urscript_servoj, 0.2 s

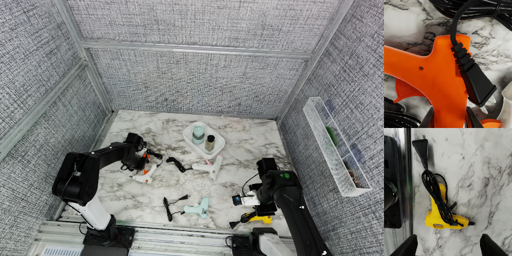R joints 4 57 51 -82 -1 -94, 134 -293 141, 3 1 -100, 99 14 3, 65. L joints -7 99 55 -33 2 5, 328 258 24, 21 -6 -98, -22 -98 1, 31. Camera -111 -30 879, 65 2 -76, 6 -100 2
servoj([0.0758, 0.9968, 0.8942, -1.4309, -0.0097, -1.6416]) # right
rq_move(69) # right
servoj([-0.1213, 1.7325, 0.9594, -0.5791, 0.0296, 0.0894]) # left
rq_move(167) # left

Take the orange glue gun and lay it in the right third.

servoj([0.2094, 1.0613, 0.9698, -1.4200, -0.0419, -1.3196]) # right
rq_move(67) # right
servoj([-0.1405, 1.5988, 1.0627, -0.7543, -0.0010, 0.1884]) # left
rq_move(255) # left
